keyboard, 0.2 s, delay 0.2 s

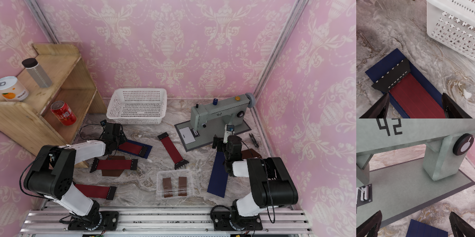R 247 774 503, 4 42 91, 100 0 -5, 95. L -347 800 514, -24 73 64, 87 -13 47, 73. Camera 867, 0 77 63, 100 0 0

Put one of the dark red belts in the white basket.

L> d8 r4 k4 q5 l4 x1
